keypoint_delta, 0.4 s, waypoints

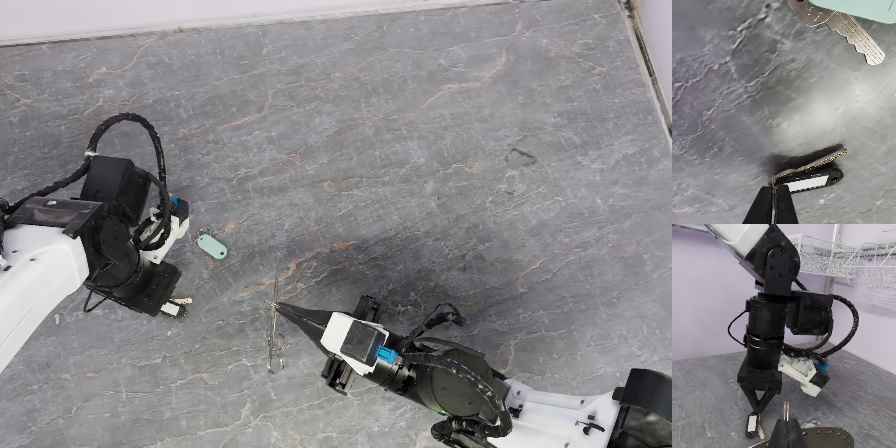R -53 557 94, -91 -13 40, 42 -9 91, 2. L -253 706 145, -1 100 -5, 92 -1 -40, 2. Camera 741, 0 94 33, 100 0 0

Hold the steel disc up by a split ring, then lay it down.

R500500500502500505499500497 L495508497492500500500500496
